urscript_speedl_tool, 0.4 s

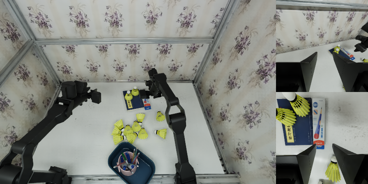R 99 803 619, -12 98 18, 97 8 21, 42. L -257 622 539, 30 40 87, 95 -4 -32, 41. Camera 889, 1 77 64, 100 -1 0

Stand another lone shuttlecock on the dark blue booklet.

speedl(in_tool([-0.155, 0.085, -0.035, -0.16, -0.64, 0.21]), a=5) # right
rq_move(130) # right
speedl(in_tool([0.000, 0.000, 0.000, 0.00, 0.00, 0.00]), a=5) # left
rq_move(131) # left
